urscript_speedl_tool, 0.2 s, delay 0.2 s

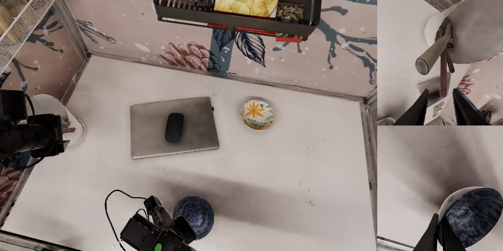R -29 714 21, 11 95 29, 80 -26 55, 5. L -345 587 260, 9 88 47, -11 -46 88, 41. Camera 758, 0 90 43, 100 0 0

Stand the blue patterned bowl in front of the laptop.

speedl(in_tool([0.000, 0.000, 0.000, 0.00, 0.00, 0.00]), a=5) # right
rq_move(255) # right
speedl(in_tool([0.002, -0.002, 0.001, 0.00, 0.00, 0.00]), a=5) # left
rq_move(137) # left
